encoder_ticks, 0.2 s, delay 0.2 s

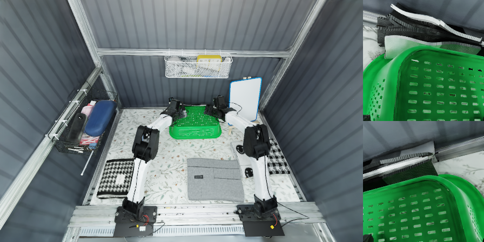R joints 16 135 113 -20 8 28, 614 -144 103, 74 9 -67, -14 -95 -27, 90. L joints -21 133 108 -15 -5 -29, 599 99 98, 74 -18 -65, 6 -94 33, 90. Camera -131 90 864, 65 -1 -76, -1 -100 1
2231,3587,3335,1822,2136,2362,90,1813,3561,3278,1873,1988,1716,90

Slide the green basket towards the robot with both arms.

2238,3559,3288,1851,2126,2365,90,1807,3533,3233,1905,1991,1714,90
